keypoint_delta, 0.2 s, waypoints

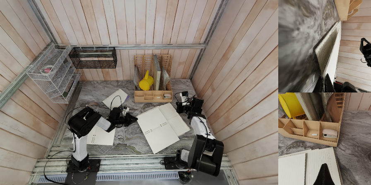R 272 731 496, -31 52 79, 95 15 27, 0. L -32 850 431, 90 36 25, 35 -93 9, 6. Camera 879, -1 77 64, 100 1 0

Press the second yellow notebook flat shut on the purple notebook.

R499499500502502500502502500 L479456492502476510509466519
